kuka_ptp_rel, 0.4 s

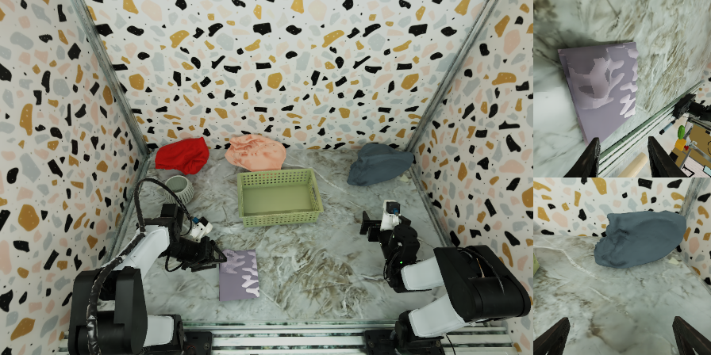R joints 2 88 10 64 8 -2, 354 -312 111, 96 -9 -25, -8 -99 7, 94. L joints 2 78 42 -53 41 -3, 206 201 96, 4 -67 -75, 6 -74 67, 43. Camera -131 72 881, 64 -2 -77, -1 -100 1

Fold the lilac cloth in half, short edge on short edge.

L: PTP_REL {A1 -9.65, A2 2.34, A3 7.99, A4 -2.86, A5 -13.54, A6 13.02}
L: GRIP(77.7)
